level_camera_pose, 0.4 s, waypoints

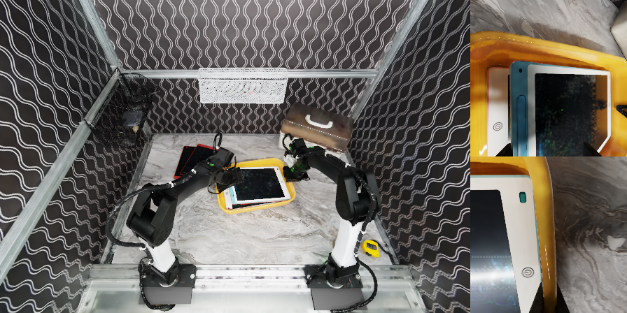R 255 826 513, -14 98 14, 98 12 16, 8. L -1 778 472, 42 85 31, 86 -48 17, 74. Camera 882, 0 78 62, 100 0 0
R564706378486598514598512516008 L500694368542585531586452517074

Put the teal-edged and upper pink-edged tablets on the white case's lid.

R560707379478596515597520514000 L500686372562562548566425511056
